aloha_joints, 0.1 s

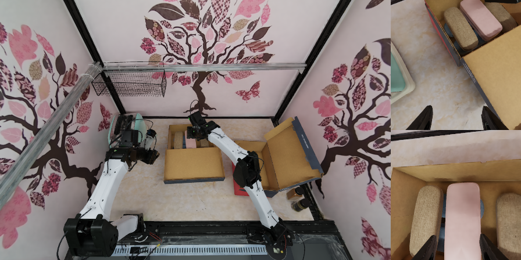R joints 39 141 138 -49 4 31, 490 73 138, 51 33 -79, 18 -94 -27, 51. L joints 1 69 63 -49 17 21, 310 263 203, 55 -27 -79, -43 -90 1, 54. Camera -102 31 887, 64 2 -77, 4 -100 0
[0.013, 1.208, 1.106, -0.862, 0.290, 0.371, 0.58, 0.672, 2.469, 2.414, -0.864, 0.063, 0.542, 0.54]

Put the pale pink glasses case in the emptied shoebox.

[0.013, 1.208, 1.106, -0.862, 0.290, 0.371, 0.58, 0.713, 2.563, 2.460, -0.891, 0.183, 0.497, 0.87]
